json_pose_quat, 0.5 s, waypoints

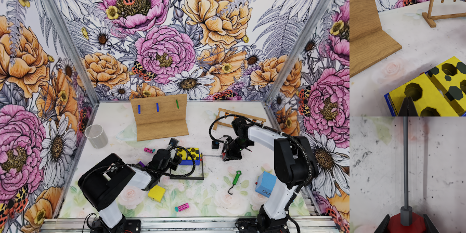R 316 -197 35, -1 36 -93, 100 -4 -3, 36. L 323 51 73, 77 -48 -42, -53 -85 0, 0. Camera -134 67 880, 65 -1 -76, -1 -100 0
{"right": {"position": [0.316, -0.197, 0.035], "rotation": [0.136, -0.712, -0.678, -0.122], "gripper": 0.036}, "left": {"position": [0.323, 0.051, 0.073], "rotation": [0.149, 0.810, -0.234, 0.517], "gripper": 0.000}}

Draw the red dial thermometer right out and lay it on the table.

{"right": {"position": [0.308, -0.241, 0.038], "rotation": [0.127, -0.703, -0.689, -0.123], "gripper": 0.033}, "left": {"position": [0.319, 0.054, 0.062], "rotation": [0.144, 0.819, -0.242, 0.500]}}
